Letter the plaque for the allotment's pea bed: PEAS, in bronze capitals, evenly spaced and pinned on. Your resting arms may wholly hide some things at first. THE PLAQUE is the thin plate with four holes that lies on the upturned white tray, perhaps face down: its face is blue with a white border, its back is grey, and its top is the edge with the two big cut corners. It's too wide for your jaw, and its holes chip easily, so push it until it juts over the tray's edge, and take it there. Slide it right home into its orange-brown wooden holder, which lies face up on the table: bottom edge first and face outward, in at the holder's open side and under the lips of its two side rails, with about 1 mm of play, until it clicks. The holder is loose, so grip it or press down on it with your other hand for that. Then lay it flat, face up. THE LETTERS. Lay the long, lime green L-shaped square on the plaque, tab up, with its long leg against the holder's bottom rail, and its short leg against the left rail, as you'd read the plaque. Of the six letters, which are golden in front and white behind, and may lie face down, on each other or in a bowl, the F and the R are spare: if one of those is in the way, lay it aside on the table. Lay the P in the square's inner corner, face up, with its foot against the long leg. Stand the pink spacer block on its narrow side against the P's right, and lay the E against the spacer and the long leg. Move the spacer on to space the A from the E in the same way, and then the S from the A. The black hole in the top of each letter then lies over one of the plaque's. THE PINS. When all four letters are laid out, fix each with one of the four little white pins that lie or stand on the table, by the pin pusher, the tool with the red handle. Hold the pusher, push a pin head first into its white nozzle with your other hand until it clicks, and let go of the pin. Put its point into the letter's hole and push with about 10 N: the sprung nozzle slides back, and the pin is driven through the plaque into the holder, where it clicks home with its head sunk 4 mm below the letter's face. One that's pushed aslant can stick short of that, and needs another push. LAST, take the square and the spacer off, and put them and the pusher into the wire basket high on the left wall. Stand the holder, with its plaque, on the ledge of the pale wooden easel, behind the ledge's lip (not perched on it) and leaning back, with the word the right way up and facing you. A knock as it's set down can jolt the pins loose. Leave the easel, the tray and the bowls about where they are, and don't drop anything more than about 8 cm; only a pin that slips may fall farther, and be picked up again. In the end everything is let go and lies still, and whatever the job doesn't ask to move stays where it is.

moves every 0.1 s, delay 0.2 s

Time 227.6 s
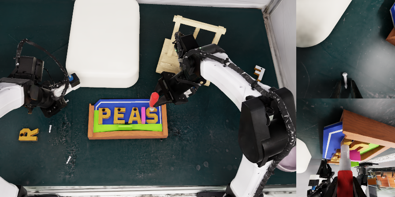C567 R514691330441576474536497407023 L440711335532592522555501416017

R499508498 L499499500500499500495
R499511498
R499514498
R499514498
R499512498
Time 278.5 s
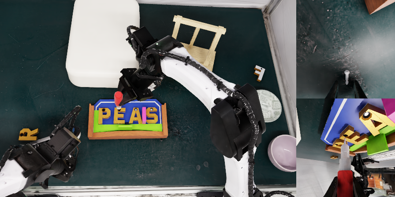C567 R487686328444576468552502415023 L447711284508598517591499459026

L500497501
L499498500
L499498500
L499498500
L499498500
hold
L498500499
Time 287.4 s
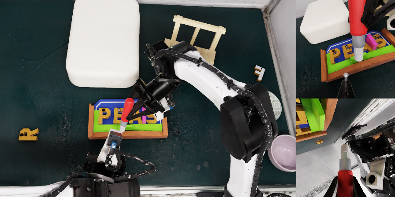C567 R494674312429542444540459418023 L482686296510551585595521477003

R496484499496501506490 L507488508507498498498
R496491500498501504490 L505490506506499499498
R497494502 L504492505505499499498
R498497502 L502494504504499499498
R499499502 L502495504504499499498
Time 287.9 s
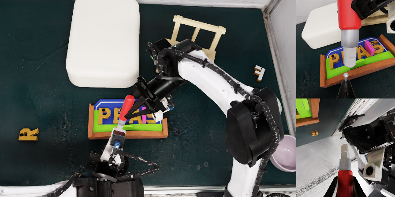C567 R493667310425534444541458419023 L484683297510547588595521478003

L501496504503499499498
L501496504503499500498
L500497503
L500498502
hold
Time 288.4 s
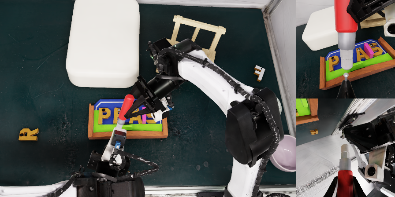C567 R492666310424533444541458419023 L485682298511545589595521478003

hold
hold
hold
L501498501
L501497501
L501496501
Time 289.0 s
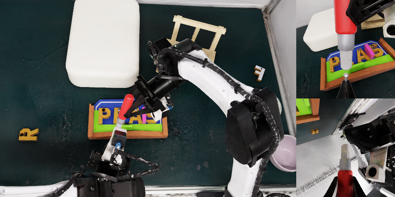C567 R492666311424533444542459419023 L485682298510544589595522479003

L501496501
L500497501
hold
L498501500
L497501499
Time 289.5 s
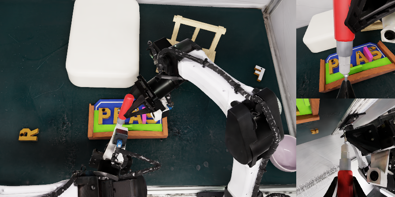C567 R492666311424533444542459419023 L486680299510543590596520479003

L498499500
L499497502
L500495503
L501493503
L501495501
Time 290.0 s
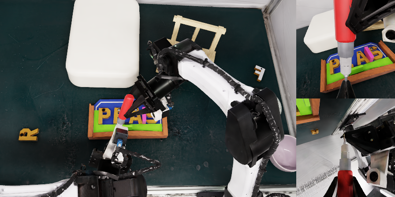C567 R492667311424534444542459419023 L486680300509543590595522479003

L501497500
L501497500
L501497500
L501497500
L501497500
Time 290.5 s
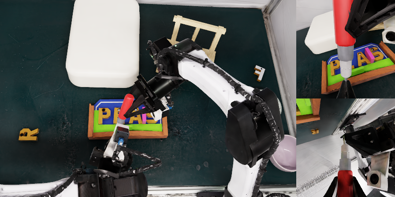C567 R492666311424534444542459419023 L486679300509543590595523479003

L501497500
L501497500
hold
hold
hold
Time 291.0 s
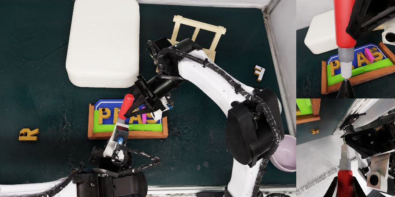C567 R492666311424534444542460419023 L486679300509544589595522479003

hold
L501497501
L502495503
L503493504
L503491506
L502493504
L502494503
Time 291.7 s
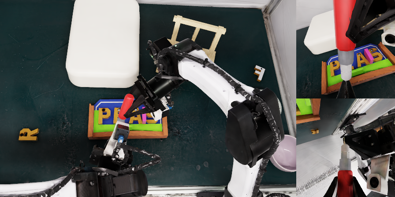C567 R492666311424534444542460419023 L486678301510545589595522478003

L502494503
L502494503
L502494503502499498498
L502494503502498498498
L502494503502498498498
L502495503502498498498
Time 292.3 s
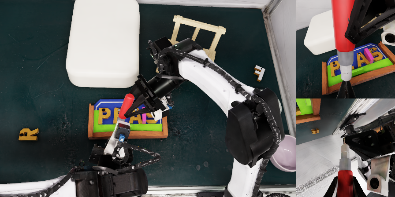C567 R492666311424534444542460419023 L486678301510546588594524477003

R500502499 L502495503502499498498
R500502499 L502496502502499498498
R500502499 L502496502502499497498
R500502499 L502496502502499497498
R500502499 L502496502502499498498
R500502499 L502496502502499498498
R500502499 L502496502502499498498
R500502498 L502496502502499498498
R500502498 L502497501
R500502498 L502497501
R500502498 L502497501
R499502498 L502497501
R499502498 L502497501
R499502498 L502497501
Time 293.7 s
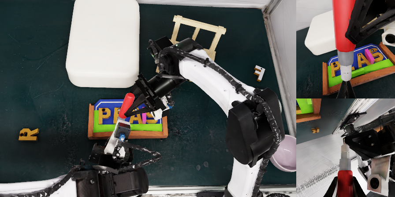C567 R493666311424533445541460418023 L486677301509545589595524478003

R499502498 L501497500
R499502498 L501497500
R499502497 L502498500
R499503497 L502498500
R499503497 L501498500
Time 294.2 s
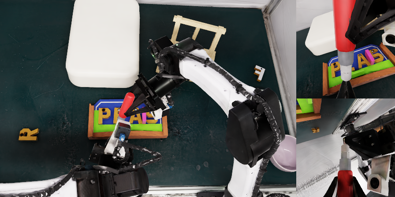C567 R493666311423533445541460418023 L486677302509545589595524479003

R499503497 L501498500
R499504497
R499504497
R499504497
R499504497
R499504497
R499504497
R499504497
R499504497 L501499500500500500540
R499504497 L500499500500500500540
R499503498 L498503499499500502527
R500500502 L488522495495503510500
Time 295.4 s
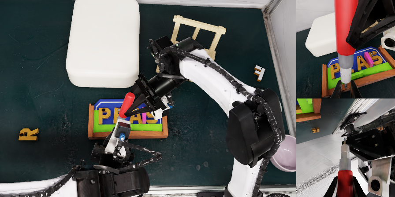C567 R492666311424534444542460418023 L488674303510541591596519481028

R501499506 L485532493492504515500
R501499506 L486530493492504514500
R500499505 L488527484493504512500
R500498505 L489526476494504510500
R500499505 L488524470495503508500
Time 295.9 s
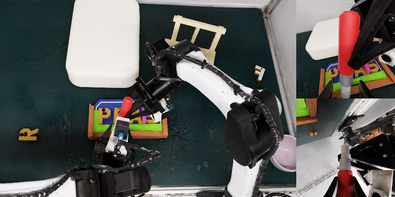C567 R492667309426535443543459419023 L488672303510538592597517483042

R500499504 L488522468496502507500
R495500505506498499490 L487517479498499507500
R490501507513495496490 L487513490499498507500
R484506512519492494490 L488507497500498506500
R480511516524491491490 L491503499501499505500
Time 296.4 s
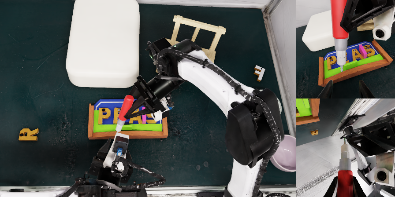C567 R492667311425536444542460418023 L487679294512544589596519477042

R477519517525491490490 L493502499501499505500
R476524520527492489490 L493502499501499505500
R477525524527493490490 L494501500501499505500
R478523525525495491490 L496501499501500504500
R481519523522496493490 L499500499
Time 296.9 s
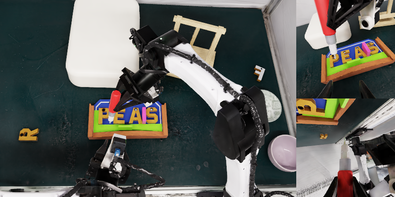C567 R484670317434554449547478415023 L485680293510544589596521479042

R486518518520497494490
R488516515517498495490 L502499500
R490514513515498496490 L502499500
R490513511513498497490 L502498500
R491513510512498497490 L502498500
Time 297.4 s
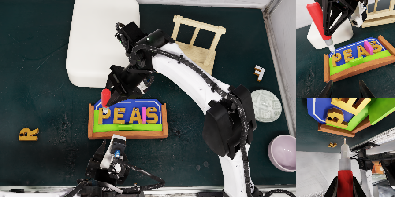C567 R479676323439568458550492414023 L484680293508544589595524479042

R491511510512498497490 L502499500
R491511509511498498490
R491511509511498498490
R492510507510498498490
R494508505508499498490
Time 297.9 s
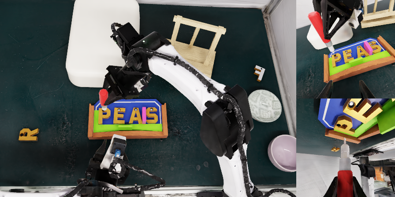C567 R477680325441572463550497414023 L484680293508544589595524479042

R495506504506499498490
R496506503505499498490
R497505503505499498490
R497505502505499498490
R497504502504499499490
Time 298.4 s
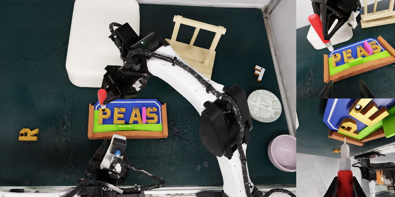C567 R476681326441574466551500414023 L484680293508544589595524479042

R497503501503499499490
R499502501
hold
hold
R500498501
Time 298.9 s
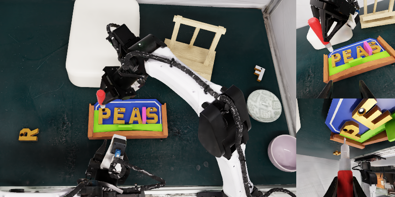C567 R475682327443576468551502414023 L484680293509544589595523479042

R500498500
R500498500
R499498500
hold
R500498500
hold
R499501501
R499504501499500500490
R499506501
R499508502
R499509502498500500490
R499509502
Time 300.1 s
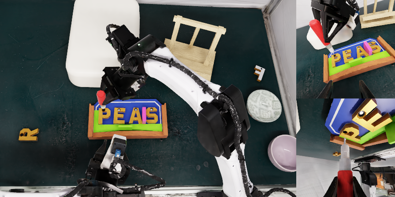C567 R475683327444576468552502414023 L484680293509544589595523479042

R499507501
R499502501
R500499501
hold
R499501501
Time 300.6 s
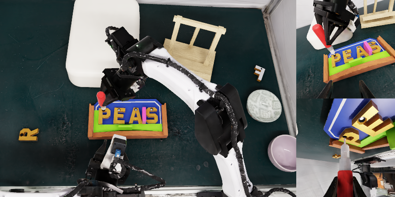C567 R475686327445576467552501415023 L484680293509544589595523479042

R499504500499500500490
R499506500
R499508500498500499490
R499507500
R499504500
R499503501
